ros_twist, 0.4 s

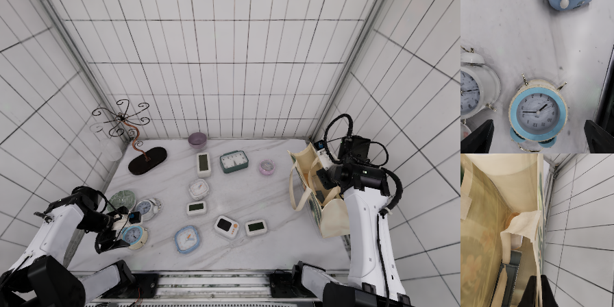R 302 -414 276, 57 -28 -77, 19 -87 46, 6. L 160 327 93, 6 -34 -94, -98 -20 1, 91. Camera -54 -59 800, 65 0 -76, 0 -100 0

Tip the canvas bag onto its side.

right_twist: {linear: {x: 0.027, y: 0.000, z: -0.021}, angular: {x: 0.51, y: 0.15, z: 0.23}}
right_gripper: {position: 0.000}
left_twist: {linear: {x: 0.000, y: 0.000, z: 0.000}, angular: {x: 0.00, y: 0.00, z: 0.00}}
left_gripper: {position: 0.093}
